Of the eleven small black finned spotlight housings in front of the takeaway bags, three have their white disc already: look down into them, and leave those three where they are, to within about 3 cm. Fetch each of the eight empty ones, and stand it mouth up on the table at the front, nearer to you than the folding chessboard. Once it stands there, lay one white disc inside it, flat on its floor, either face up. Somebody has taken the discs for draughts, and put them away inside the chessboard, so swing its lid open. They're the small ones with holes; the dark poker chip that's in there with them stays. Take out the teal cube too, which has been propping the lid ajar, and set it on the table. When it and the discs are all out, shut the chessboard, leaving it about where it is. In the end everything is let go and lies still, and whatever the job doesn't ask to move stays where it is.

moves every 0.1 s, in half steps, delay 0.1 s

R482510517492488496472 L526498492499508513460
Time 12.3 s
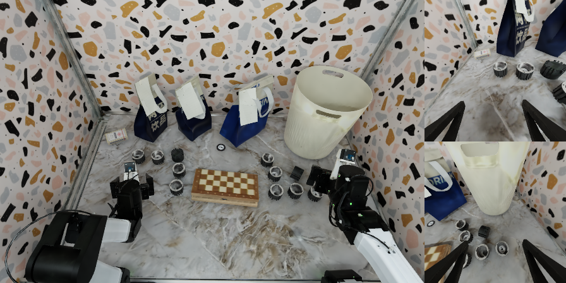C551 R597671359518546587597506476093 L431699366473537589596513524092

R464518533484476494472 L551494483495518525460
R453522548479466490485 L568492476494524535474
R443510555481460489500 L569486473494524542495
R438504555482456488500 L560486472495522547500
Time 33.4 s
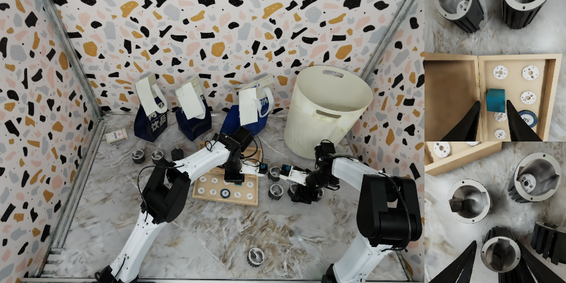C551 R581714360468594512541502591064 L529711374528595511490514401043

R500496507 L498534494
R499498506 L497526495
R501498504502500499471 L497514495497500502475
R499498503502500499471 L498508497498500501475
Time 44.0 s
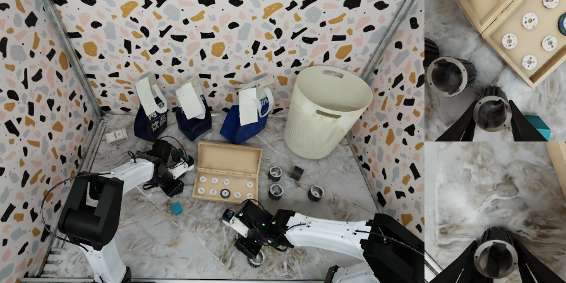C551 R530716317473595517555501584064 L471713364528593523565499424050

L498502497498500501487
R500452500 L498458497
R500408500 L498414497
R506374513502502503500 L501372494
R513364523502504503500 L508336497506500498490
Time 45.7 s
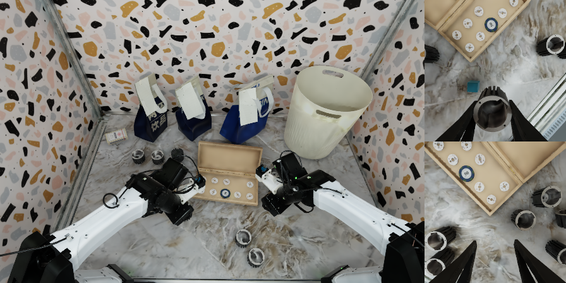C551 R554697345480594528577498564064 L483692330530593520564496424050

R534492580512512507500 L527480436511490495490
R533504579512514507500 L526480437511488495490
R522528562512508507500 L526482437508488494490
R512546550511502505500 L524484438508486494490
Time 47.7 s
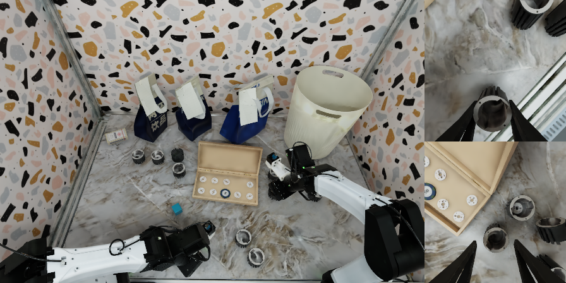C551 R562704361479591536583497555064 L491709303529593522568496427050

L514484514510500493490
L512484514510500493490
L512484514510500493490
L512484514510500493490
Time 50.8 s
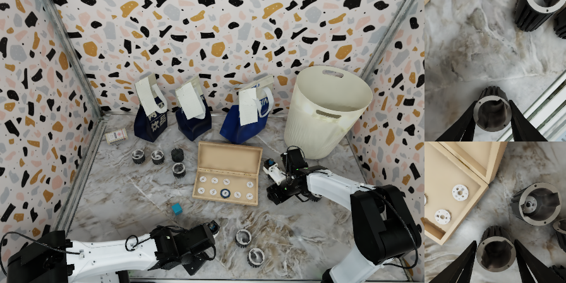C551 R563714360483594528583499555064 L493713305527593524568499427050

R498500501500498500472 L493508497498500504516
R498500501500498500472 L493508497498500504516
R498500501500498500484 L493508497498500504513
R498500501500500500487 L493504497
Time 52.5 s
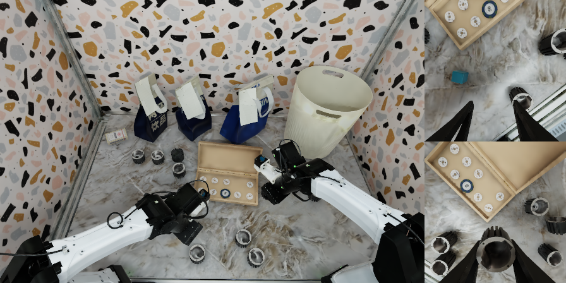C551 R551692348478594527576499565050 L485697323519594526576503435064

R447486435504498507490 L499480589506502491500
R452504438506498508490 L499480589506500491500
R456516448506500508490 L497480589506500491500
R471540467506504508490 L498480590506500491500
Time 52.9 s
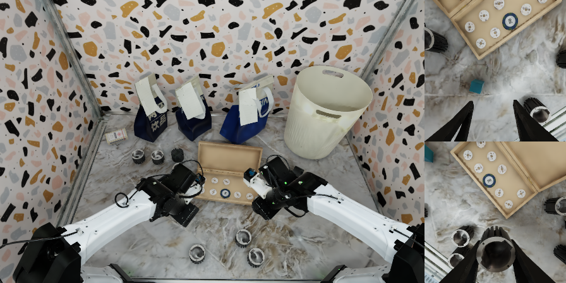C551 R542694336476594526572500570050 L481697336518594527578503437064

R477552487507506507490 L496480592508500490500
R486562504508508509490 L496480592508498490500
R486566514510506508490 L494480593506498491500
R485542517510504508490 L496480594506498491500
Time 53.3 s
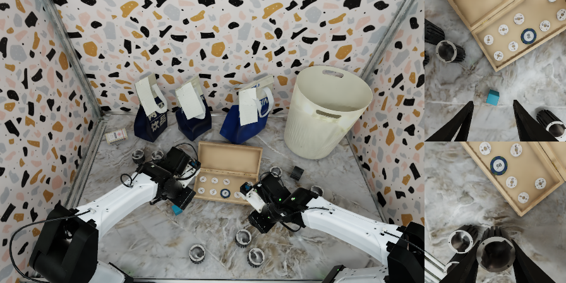C551 R541705331476594525572500570050 L478696349518594529580503440064

R483514518510504508490 L493482594506498491500
R481488518511504509490 L492484592506498491500
R483486514508504509490 L491482590506496491500
R488488508506502506490 L490482593506496491500
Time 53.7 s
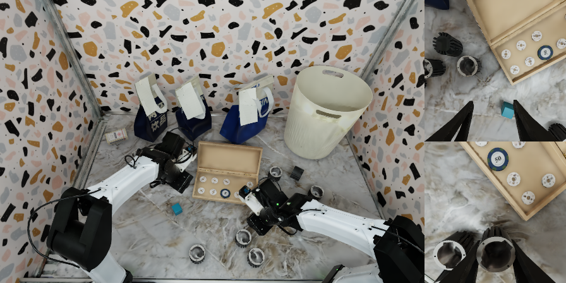C551 R540710332475593527572499569050 L475696363517594531582504443064

R492490506503502505490 L489484592506496491500
R493492504 L494486564504498492500
R495492503 L497500553503498493500
R497492502 L498506544503498493500
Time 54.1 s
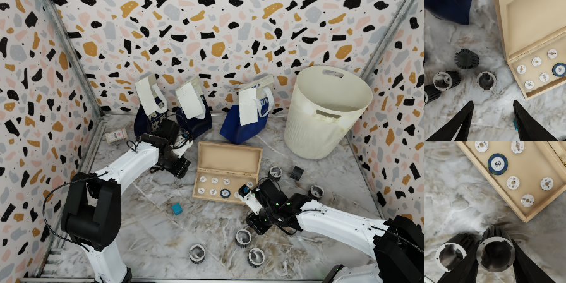C551 R539709333474593528573500568050 L472696375517593534584504447064

R497494502 L498510552503498493500
R498494501 L499504542504498492500
R498494501 L502504532504500492500
R498494501 L507506524506502491500
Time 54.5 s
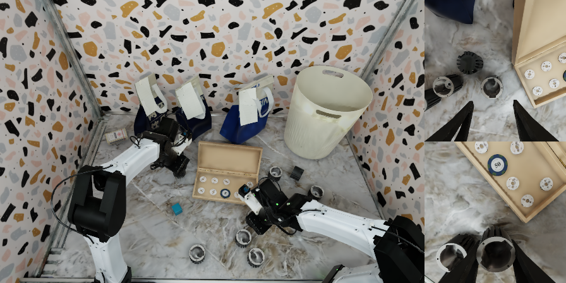C551 R539709333474592528573500568050 L470699379516593533585504448064

L508510523504502492500
L506516520503500493500
L504520514501500494500
L503520512501500494500
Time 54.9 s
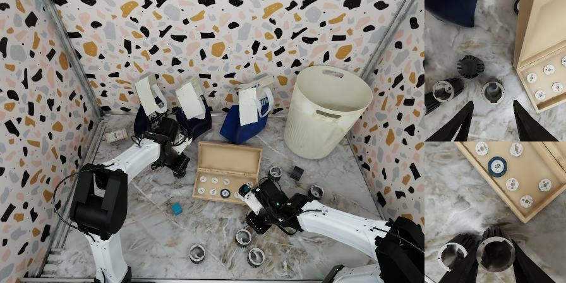C551 R539709333474592529573500568050 L471700381517592534585504448064

L502520511501500494500
L502520511501500494500
L502514511501500494500
L501508509501500494500
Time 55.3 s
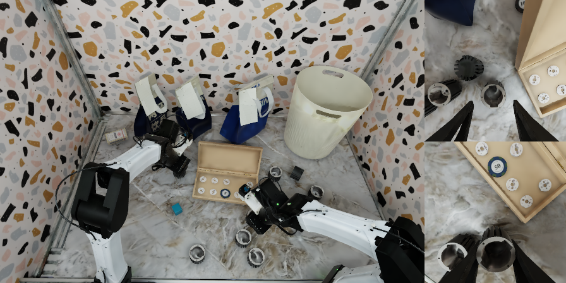C551 R539709333474592529573500568050 L471703382517592534585504448064

L501504509501500494500
L502504506
L502504506
L502504506
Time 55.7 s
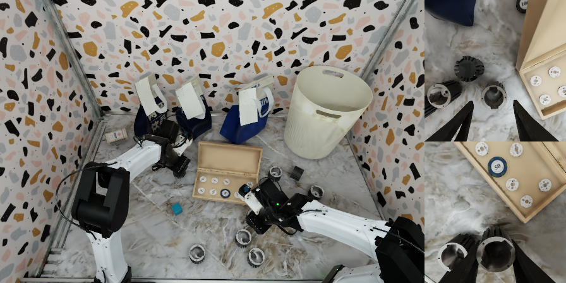C551 R539708333474592529573500568050 L471703382517592535585504448064

L503504505
L502504503
L504500502
hold
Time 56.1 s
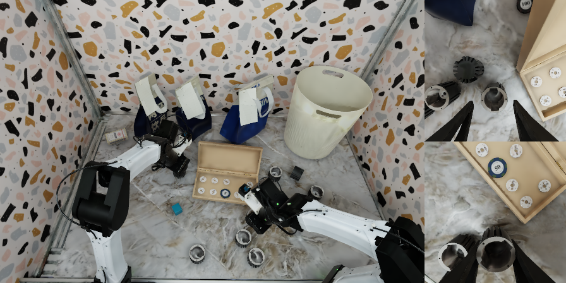C551 R539708333473592529573500568050 L471704383518592535585503448064

hold
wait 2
R500520500498500497490 L497520499496500501500
R500540500493500493490 L497542499491500504500
R500548500492500491490 L496558498488500503500
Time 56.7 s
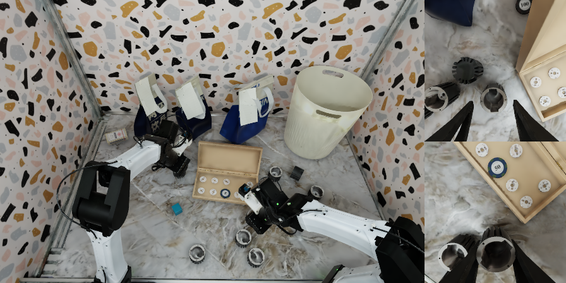C551 R539709333474592528573500568050 L471705383519592534585502448064

R500552500492500491490 L498560497488500503500
R498532501495500496490 L498532501
R498518504 L499510503
R498514501 L502498503
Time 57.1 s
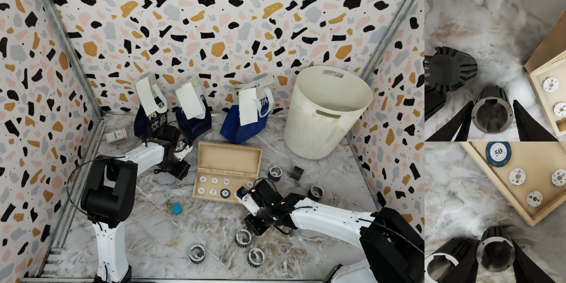C551 R539714333477594525573500568050 L471714382517595528585500448064

R500514500 L501496502
R501514502 L501496502
R501514502
R502514499
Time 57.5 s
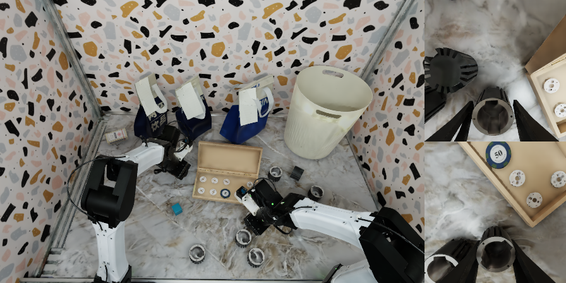C551 R539714333477594525573500568050 L471714382517594528585500448064

R505514497
R507514493497500495514 L500496500501500502472
R509514492497500495510 L500496500501500502472
R511512491497500495507 L500496500501500502484
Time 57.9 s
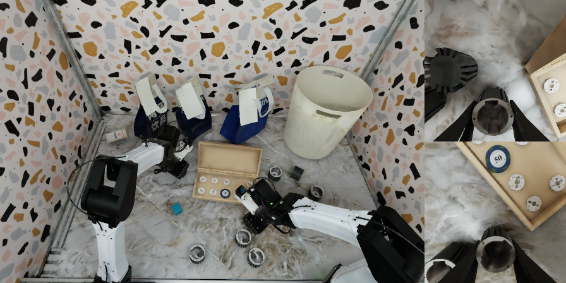C551 R538715334477594526573500568056 L471714382517594528585500448051

R507504493 L500496500501500502487
R506502494 L500496500501500502487
R504500495 L498496501501500502487
R502498496
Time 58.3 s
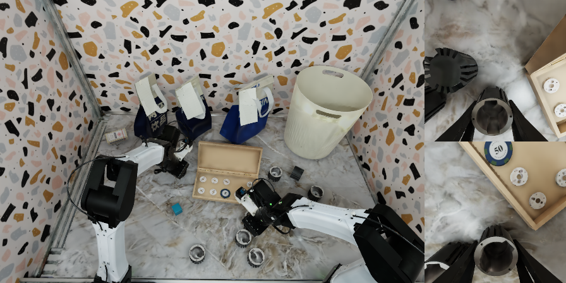C551 R539716333478594524573500568059 L471714382517594528585500448050

R501452497 L498454501
R501408497 L498410501
R508374512 L501370502
R514364524502500499500 L502344499
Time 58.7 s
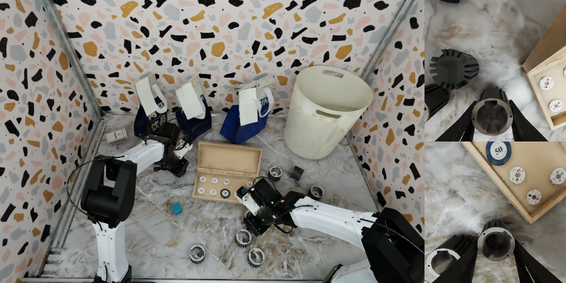C551 R539709333478594524573500568059 L471709383517595527585500448050

R543414532497498488506 L511366469503504498490
R567462539491496479506 L518402440
R579494543489492476500 L529454411494508499490
R575504548489488476500 L539484404494510499490
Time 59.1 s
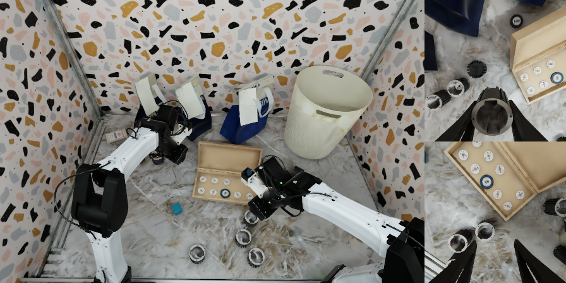C551 R544695340480594527574496568064 L472689382518593532584502446050

R567500554493486478500 L539500404494508499490
R562494560497484481500 L537498415501506497490
R561492563498484482500 L537492422505504497490
R564494563499484481500 L538488427507502496490
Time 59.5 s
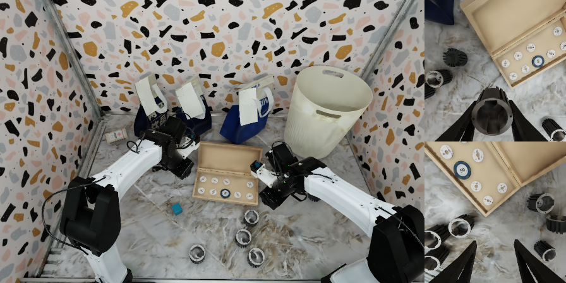C551 R554696349489597522571492570064 L478690366520595526580500440050

R567494564498486479500 L538486431508502494490
R567494564497486478500 L538488434507502493490
R567494564496486479500 L537492432507502493490
R568496563496486479500 L537492432507502493490
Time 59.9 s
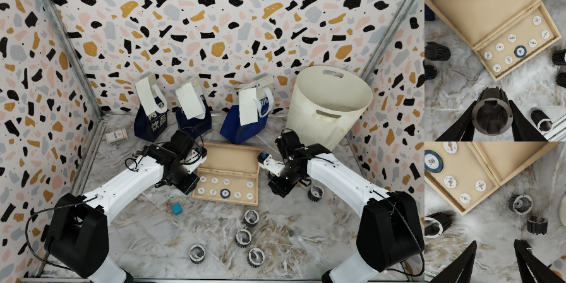C551 R564695359496598521566487574064 L484689353522594526577500436050

R572496560496486479500 L538496431508502494490
R572498560496486479500 L537500432508500494490
R572500560496486479500 L532520443507498493490
R572502560494488477500 L526538456506496494490
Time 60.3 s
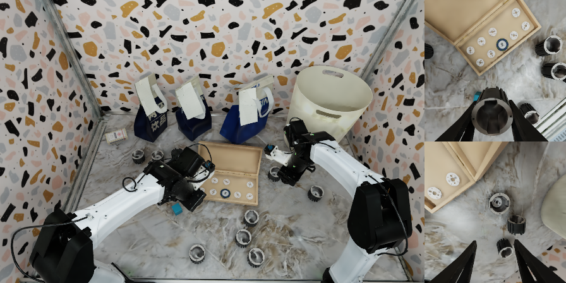C551 R573695369504598520561481577064 L490690340525593526573500431050

R551502541494490484500 L516532480506494494490
R543516532496492486500 L513536498506494494490
R534526523496494491500 L511534509509492492490
R535532527497496492500 L509540511508494494490
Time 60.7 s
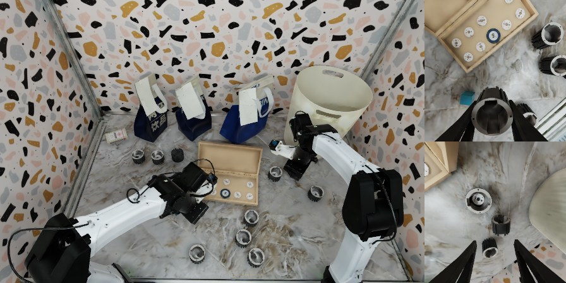C551 R580696376510598519556478580064 L492696335525593526573499431050

R528524524498498494500 L508528509507494496490
R520510523 L511524509507496496490
R511500517 L511524509505496497490
R508498516 L508530504
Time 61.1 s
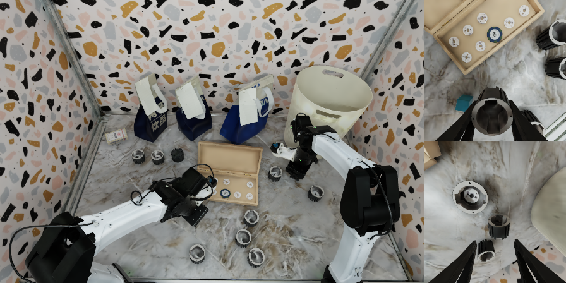C551 R583700377513598517554479581064 L492701335526592528573500432050

R508498516 L507530503
R507498514 L505526504
R508500512 L505524504
R506502506 L505524504
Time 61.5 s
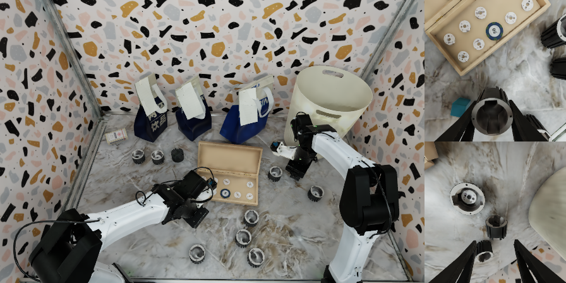C551 R584700379513597518554478581064 L492704335526592528574500432050

R504502502 L505522504
L505518504
L505512504
L504508502
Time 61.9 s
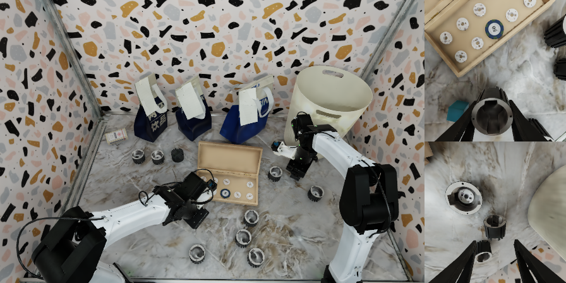C551 R584700379513597518554478581064 L492706336526592528574500432050

L503508501
L502508499
L502508499
L502504499
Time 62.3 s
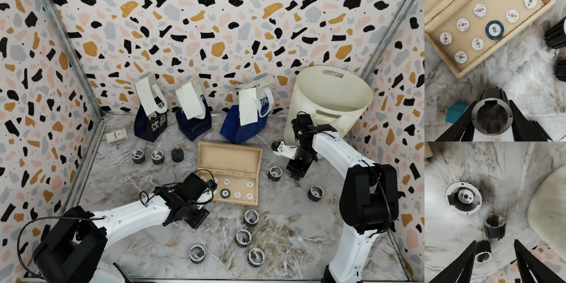C551 R584700379513597518554478581064 L492707336526592529574500433050

hold
hold
hold
hold
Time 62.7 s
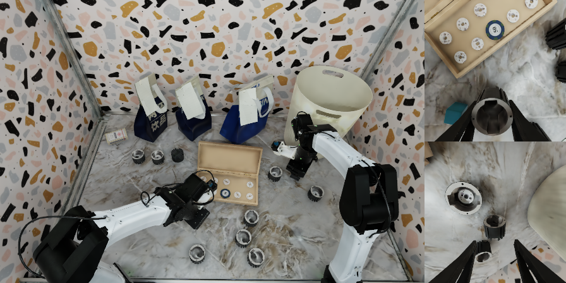C551 R584700379513597518554478581064 L493707336526592529575500433050

hold
R503510501497500499500 L499520498497502502490
R507522503495500496500 L499540498492502506490
R509542506491500494500 L499546498490500507490
R510558508490500492500 L500542500492500506490
R510566508492500491500 L501520502
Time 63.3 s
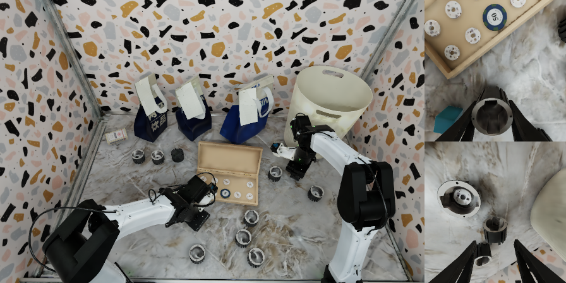C551 R585704380515598515554479582064 L492713335523594526575500433050

R509568511492500491500 L503506505
R509544506496500493500 L500506500
R506526501 L499506498
R503504501 L496506498
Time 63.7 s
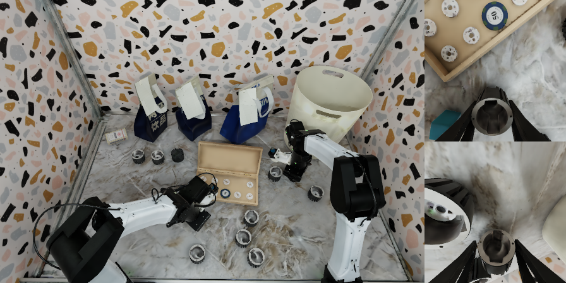C551 R586714381518598510554481582064 L493714336523594526575500433050

L496506498
R502500496 L496506498
R502500496 L498506497
R501500494 L498506497
R501500494 L498506497
R501500494500498500471 L498506497497502502516
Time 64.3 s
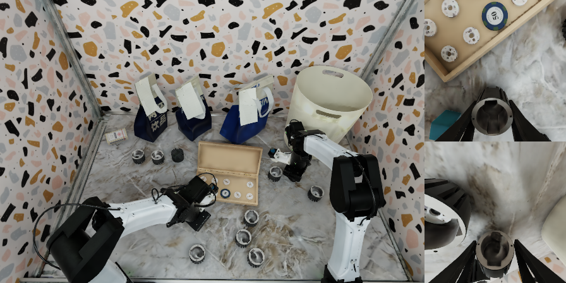C551 R586714381519598511553480582064 L493714336523594526575500433050

R501500494500498500471 L498506497497502502516
R501500494500500500484 L498504497497502502513
R501500494498500501487 L500494500
R499500496498500501487 L502492499
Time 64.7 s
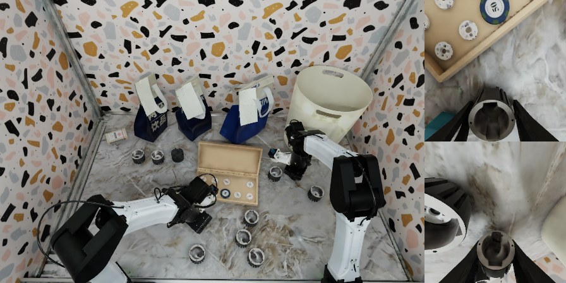C551 R586714382519598511553480583050 L492716336522594524575500433064

R499500496498500501487 L502492499
R492456488 L503446501
R488414482 L501398502
R479372476 L501368519505502497500
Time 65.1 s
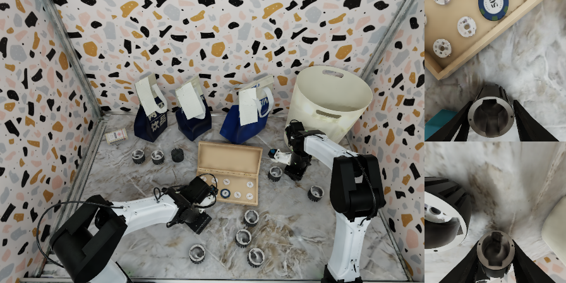C551 R587714380519598510553481583050 L492714335521595523574500433065

R473340482 L491366530507502496500
R467360472507494510490 L468422543503504498500
R463398452505490518490 L454470554501508502500
R472448451498492516490 L465496538499508503500
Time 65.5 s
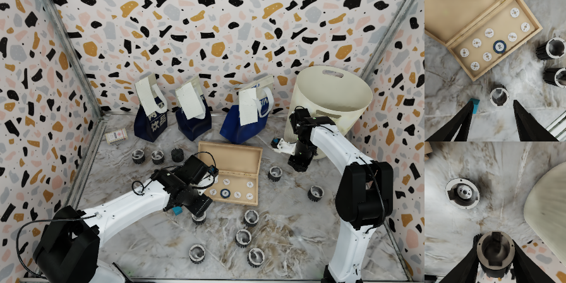C551 R585694379518597514552478582050 L492695343526592529574500433065

R466476446498488526490 L477500549502512499500
R459490446502482535490 L483498562506516494500
R450492440507478543490 L481494580509518492500
R444480448515476548490 L478492594513516491500
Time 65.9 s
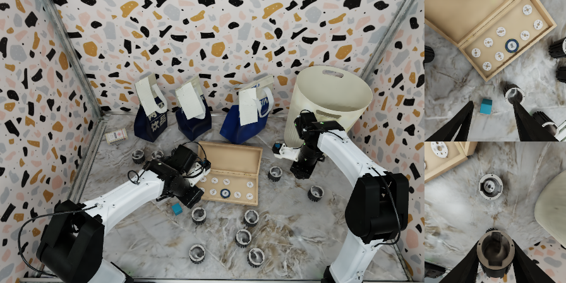C551 R581692368507599511550487586050 L485695350526593527572500431065

R439474459520476552490 L484488595517520489500
R436478461521474553490 L488486594517520486500
R435480459519474554490 L485486597517520486500
R433480458519472554490 L485486597516520487500
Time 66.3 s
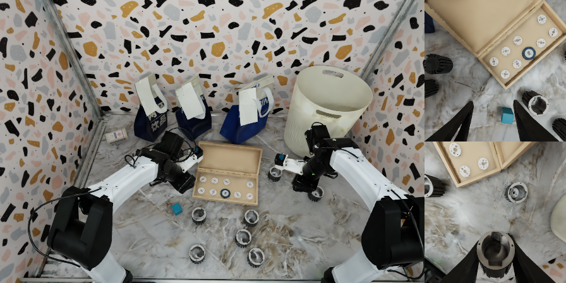C551 R576692356484598515543494590050 L480696363531590529569500427065

R432476459519472554490 L485488597517520489500
R431474457521472556490 L486488594517520489500
R432472456519472557490 L484490592516520487500
R433472453519472557490 L482490592516520487500
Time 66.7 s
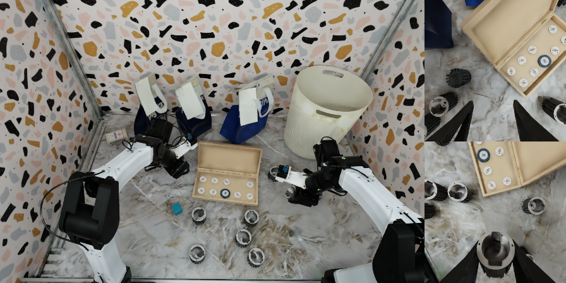C551 R569692346461591516534498594050 L475695378537587532564501423065

R433470453519472557490 L482490592516520487500
R432468452519470557490 L479492588514520488500
R433466451520470559490 L482506582511520488500
R435464450520472559490 L483520576511518488500
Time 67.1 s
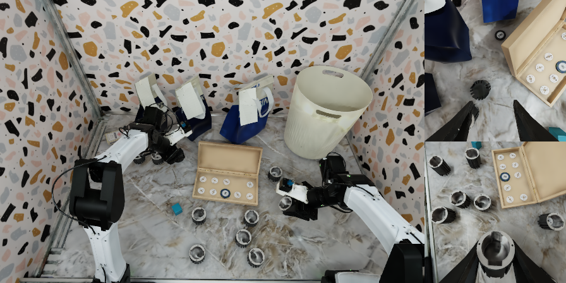C551 R562693336440579514524500597050 L471694393543583536559504419065

R435464445520472559490 L490548550505514489500
R435462445520472559490 L496568534504512492500
R437464448518470560490 L504550521504508495500
R440468449518470560490 L507526514506506494500
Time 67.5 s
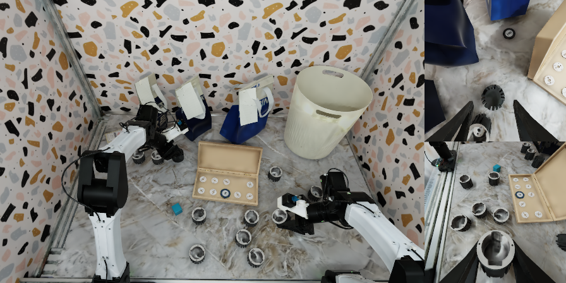C551 R555693326422562510513499599050 L468701400547581535555504416065

R448484458517474554490 L507510510504504495500
R453498462515478548490 L504506507504504495500
R464512478514484536490 L503508505
R472518494513488527490 L503508505
